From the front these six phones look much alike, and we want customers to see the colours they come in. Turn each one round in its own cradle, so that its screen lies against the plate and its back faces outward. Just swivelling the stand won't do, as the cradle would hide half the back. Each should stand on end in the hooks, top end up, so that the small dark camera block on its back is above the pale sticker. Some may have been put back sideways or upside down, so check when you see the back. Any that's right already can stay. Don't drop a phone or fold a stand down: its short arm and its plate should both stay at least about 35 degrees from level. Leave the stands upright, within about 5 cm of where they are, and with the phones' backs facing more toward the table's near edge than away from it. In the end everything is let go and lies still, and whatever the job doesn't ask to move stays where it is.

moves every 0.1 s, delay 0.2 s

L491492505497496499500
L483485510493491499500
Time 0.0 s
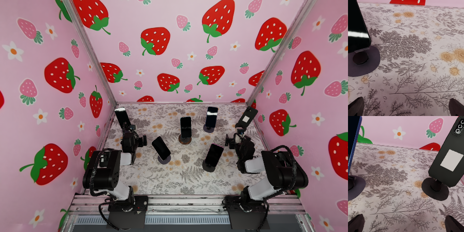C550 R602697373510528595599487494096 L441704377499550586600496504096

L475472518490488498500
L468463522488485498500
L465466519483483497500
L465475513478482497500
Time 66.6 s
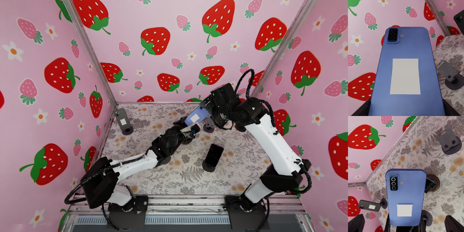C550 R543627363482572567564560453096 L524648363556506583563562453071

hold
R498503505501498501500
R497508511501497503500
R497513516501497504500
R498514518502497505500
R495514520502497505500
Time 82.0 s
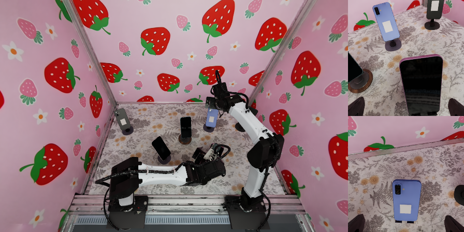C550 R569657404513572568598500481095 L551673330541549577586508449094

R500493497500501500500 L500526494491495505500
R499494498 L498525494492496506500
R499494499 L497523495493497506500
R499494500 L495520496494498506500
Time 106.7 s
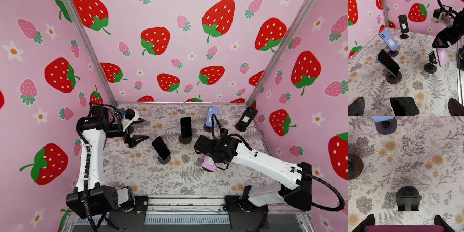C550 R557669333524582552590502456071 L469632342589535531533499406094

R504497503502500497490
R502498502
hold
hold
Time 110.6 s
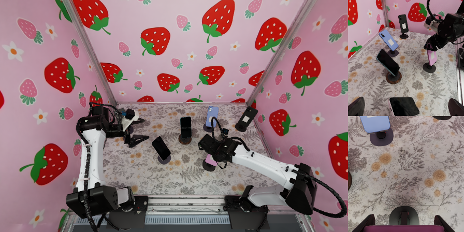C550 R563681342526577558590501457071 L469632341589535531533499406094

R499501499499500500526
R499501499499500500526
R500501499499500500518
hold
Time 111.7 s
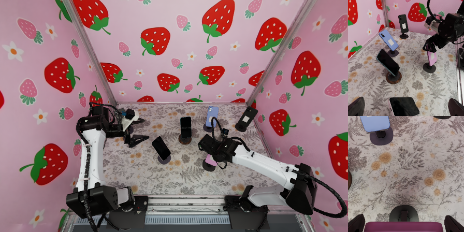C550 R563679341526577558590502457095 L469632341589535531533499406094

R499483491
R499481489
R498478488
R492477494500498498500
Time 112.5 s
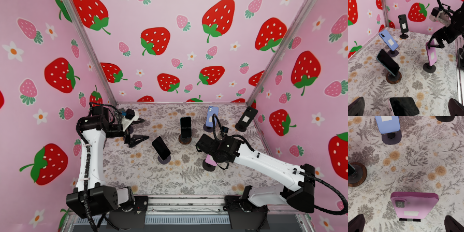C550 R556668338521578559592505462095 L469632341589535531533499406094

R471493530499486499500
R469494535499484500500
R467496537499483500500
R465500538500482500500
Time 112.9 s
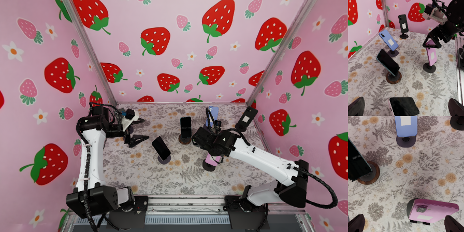C550 R548665345514579560596503473095 L469632341589535531533499406094

R463503538500481500500
R463505538500481500500
R463509538501481501500
R463511538501482502500
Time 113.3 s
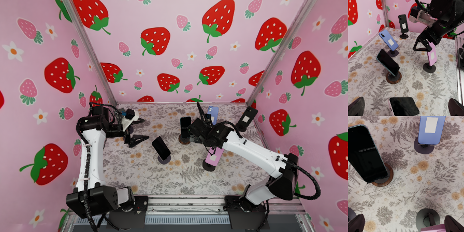C550 R540667355506580560599502488095 L469632341589535531533499406094

R465512536502483502500
R472507530502487502500
R476505526503489503500
R479503523503491503500
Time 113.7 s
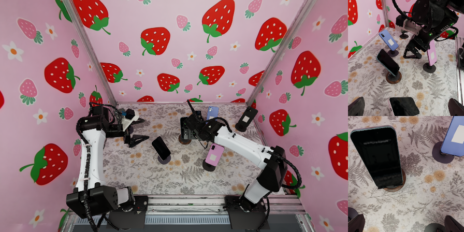C550 R532673363498581558600501503095 L469632341589535531533499406094

R480504523503492503500
R482505522502493502500
R484504520502494502500
R487501518503495503500
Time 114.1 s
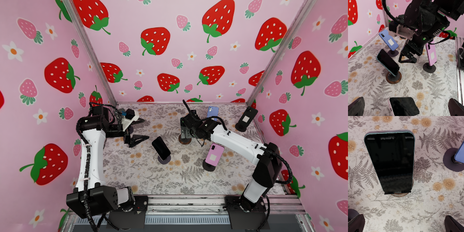C550 R528675367493582557599501510095 L469632341589535531533499406094

R488501516503496503500
R490502516502496502500
R490505516502496501500
R491506516502497501500
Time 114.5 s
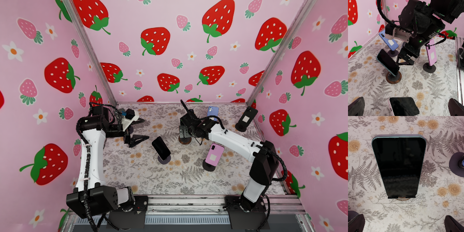C550 R526677369491581557599502514095 L469632341589535531533499406094

R492502514502497502500
R493498513502498503500
R494497512502499503500
R494497511502499502500
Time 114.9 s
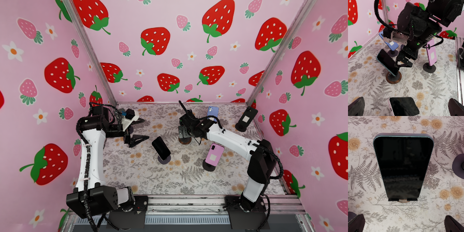C550 R525679370490582557599501516095 L469632341589535531533499406094

R494497511502499502500
R494498511502499502500
R496499509
R497499506
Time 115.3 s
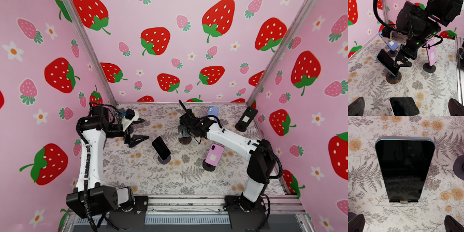C550 R524678372489581557599502517095 L469632341589535531533499406094

R498498503
R498498501
hold
hold
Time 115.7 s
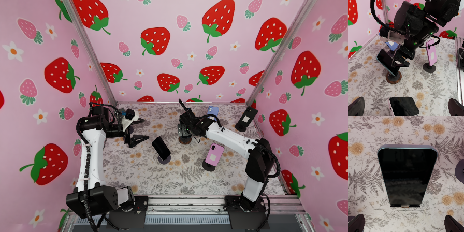C550 R523678373488581558599502517095 L469632341589535531533499406094

hold
R500505505
R499510511500501501500
R497518517
R497522521500502501500
R497515515
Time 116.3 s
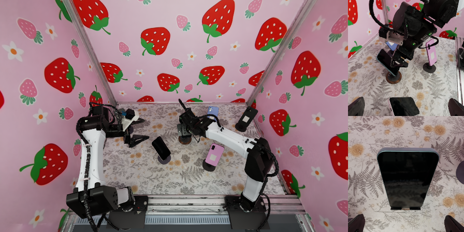C550 R523681376488581558599503516095 L469632341589535531533499406094

R496512514
R495509512
R496510513
R497509509
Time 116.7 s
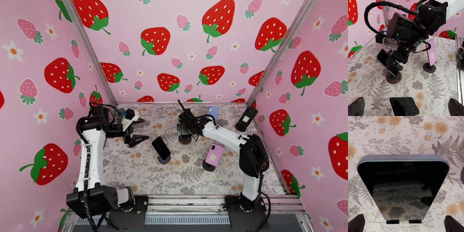C550 R523686380489581558599503515095 L469632341589535531533499406094

R498508508
R498506507
R498506507
R499507507
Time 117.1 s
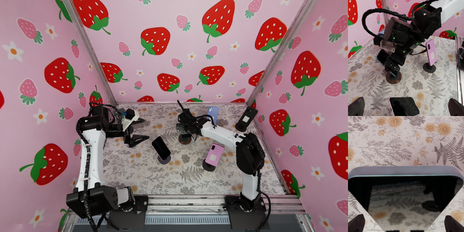C550 R522690382488581558599503515095 L469632341589535531533499406094

R499506505
R499506505
R499506505
R500505504
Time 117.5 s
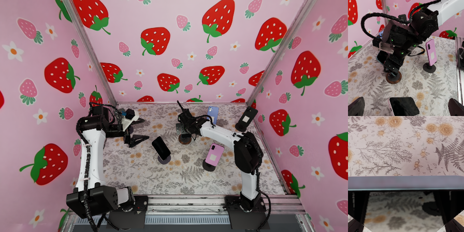C550 R522692384488581558599503515095 L469632341589535531533499406094

R500504503
R500502501
R500501501
hold
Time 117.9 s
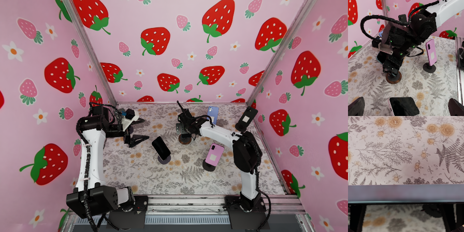C550 R522693385488581558599504515095 L469632341589535531533499406094

R500501500499500499465
R501501500499500499465
R501501500499500499481
R502501499499500499490
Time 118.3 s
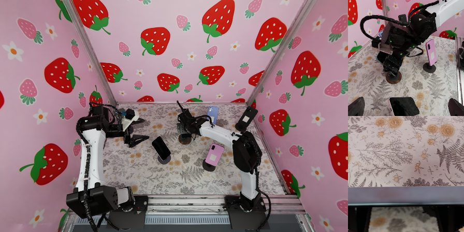C550 R521693385488580558599504515071 L469632341589535531533499406094

R502501499499500499490
R501501499499500499490
R501501499
hold
R501501499
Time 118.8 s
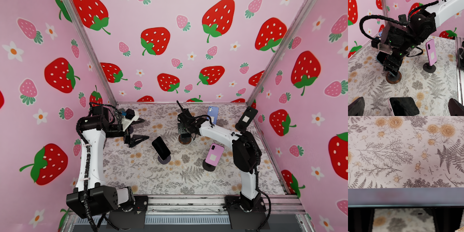C550 R521693385488581558599503515071 L469632341589535531533499406094

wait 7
R503500499499500499490 L505499503501501499500
R505499498497500498490 L510499506502502498500
R505492500497500498490 L515498507502503497500
R503486502 L519495506503504497500
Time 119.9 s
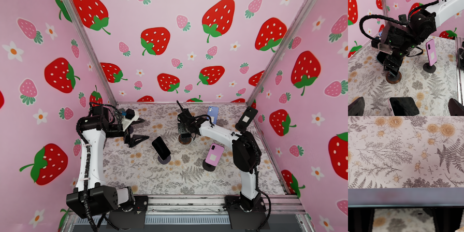C550 R522692385489581557599503515071 L470633342589535531533498406094

R501472503500499501490 L521491506504504496500
R499460502503498503490 L521489506504504496500
R499458499505494505490 L522489506505504495500
R499459494507490507490 L522488506505504495500
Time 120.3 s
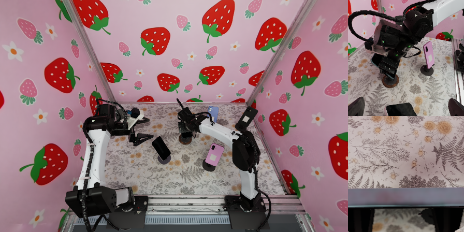C550 R523689385491584554599501516071 L476634344591533526529496404094

R500457488509484510490 L522488505505504494500
R499453484511480513490 L522486506505504494500
R497451484513476515490 L522486506505505494500
R493452486515474516490 L522486507506505494500
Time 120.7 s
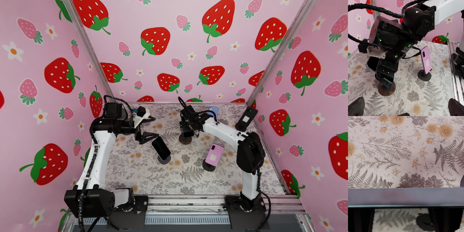C550 R525685381483584552596503527071 L482634345593530522525494403094

R491453485515473516490 L522487508505505494500
R490454484515472517490 L522490509504505494500
R489453483516471517490 L523490509504505494500
R490453482516471517490 L523491510504505494500
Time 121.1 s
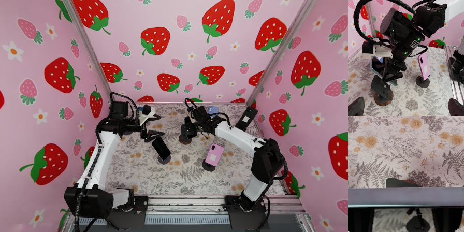C550 R527678376463578550587511547071 L489633347595526518520495402094

R489452481516470517490 L523490509505505494500
R489452479516470517490 L522489509505505494500
R490453477516470517490 L522488508506505494500
R491454474515470517490 L522488507506505494500
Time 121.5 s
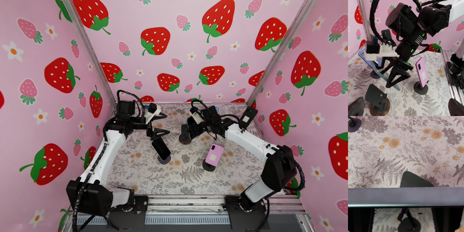C550 R528671371444570544572516567071 L496633349597522513515493401094

R491454473515469517490 L522487506506505494500
R492454472514469517490 L522487506506505494500
R493453470515468517490 L522487506506505494500
R493453469514469517490 L521487505506505494500
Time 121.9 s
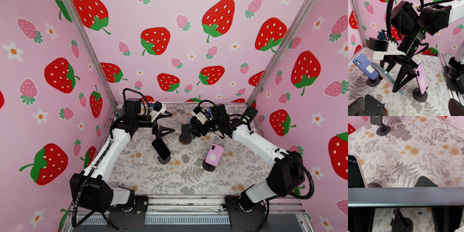C550 R529664366427560534552517584071 L502632351598518509510493401094

R493456474513475515490 L515488504506504495500
R493455474513476515490 L514487503506503495500
R494456475513477514490 L514487502506504495500
R496458475512478514490 L515487501506504495500
